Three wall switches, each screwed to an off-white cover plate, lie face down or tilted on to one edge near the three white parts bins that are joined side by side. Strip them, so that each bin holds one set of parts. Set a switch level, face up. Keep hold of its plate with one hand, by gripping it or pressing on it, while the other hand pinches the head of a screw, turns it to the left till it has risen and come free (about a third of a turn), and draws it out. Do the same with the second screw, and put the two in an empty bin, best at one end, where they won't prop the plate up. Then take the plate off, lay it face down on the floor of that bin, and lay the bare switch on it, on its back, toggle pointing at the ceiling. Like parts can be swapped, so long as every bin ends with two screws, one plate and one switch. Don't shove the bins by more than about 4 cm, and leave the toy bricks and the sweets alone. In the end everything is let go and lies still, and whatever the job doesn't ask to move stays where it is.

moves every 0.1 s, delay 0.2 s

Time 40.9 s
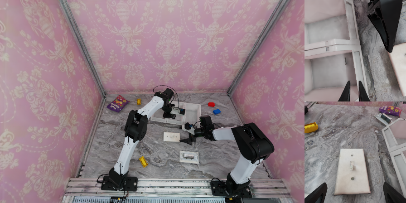C549 R539711355413548515513493599086 L533703384550586497465517408011

R499505499492507480460 L475489488502497488500
R500505499491509477460 L482497485500495482500
R499504499490510475460 L484506479497492478540
R500503499490511474469 L488505481496490475540
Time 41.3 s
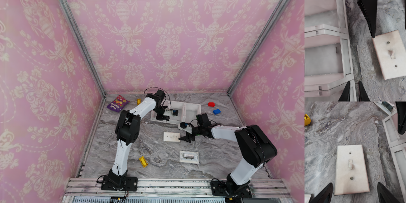C549 R538711356424563516517495598047 L522704377555583494469514406011

R503504498489512473478 L491502486497489473540
R505505497489512472493 L493500487498489472538
R506506496488512471500 L493500487498489472529
R507510495488512471500 L493500487497489472510
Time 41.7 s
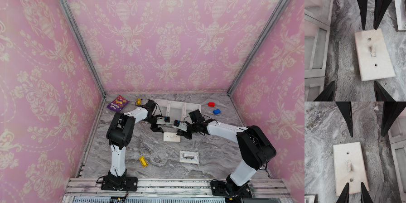C549 R535709357442579517524496597016 L515713366571570491482506402077

R509516493489510477500 L498492496501492478500
R511517491489509478500 L499489498502493480500
R511514492490509479500 L499488499503493481500
R506509496491508480500 L495493494501493482500
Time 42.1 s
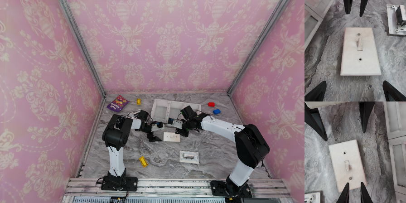C549 R535709357460590516531497595016 L511719360584555494492500400087

R505508495493506485500 L496492497501495486500
R506509494492506483500 L498490501502496488500
R506509493492507481500 L498493501502496489500
R503508495492506481500 L496499497500496491500
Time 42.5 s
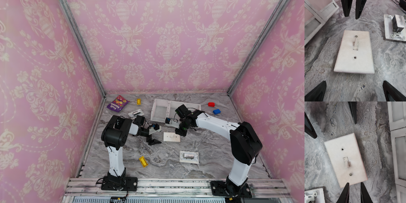C549 R535709357474596513537497593016 L510719358590543498498499400087

R504507493493505483500 L496499498500497494500
R507508492493505484500 L498495501501498496500
R508508492491527489500 L499493503502499497500
R507509493490549495500 L498495502502499498500
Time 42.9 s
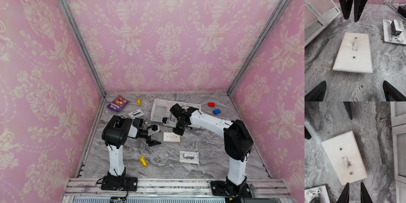C549 R533708358485598511540496592016 L509720356592539499500497400087

R506508493490567499500 L498496501
R505508495490576501500 L498496502
R504507496491581502500 L498497501
R503507497491583502500 L499497500
